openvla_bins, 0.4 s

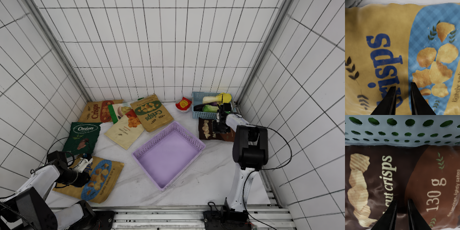R 293 101 930, 3 37 93, 100 6 -6, 22. L -450 333 740, 7 50 86, 97 18 -18, 21. Camera 801, 0 -65 -76

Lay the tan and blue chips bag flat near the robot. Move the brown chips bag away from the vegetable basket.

128 132 133 128 128 128 59 128 133 134 128 128 128 59
